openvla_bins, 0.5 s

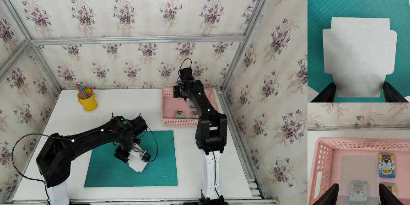R 164 -52 1007, 0 8 100, 100 1 0, 60. L -118 251 838, -1 65 76, -50 66 -57, 68. Camera 881, 0 -64 -76

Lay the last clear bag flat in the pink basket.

128 129 128 127 127 129 166 137 130 126 128 134 137 190
